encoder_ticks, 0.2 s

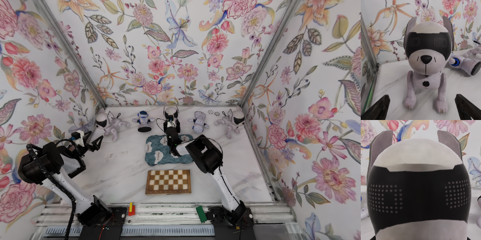R joints 40 138 78 56 37 1, 525 0 104, 100 4 -5, 4 -100 1, 60. L joints 43 123 41 79 65 2, 401 469 106, 93 -37 -1, -37 -93 1, 91. Camera -52 -59 796, 64 0 -77, 0 -100 0
2500,3615,2939,2680,2467,2059,60,2538,3450,2520,2946,2783,2067,91

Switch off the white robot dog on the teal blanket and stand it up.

2499,3625,2936,2692,2470,2060,86,2538,3450,2520,2946,2783,2067,90
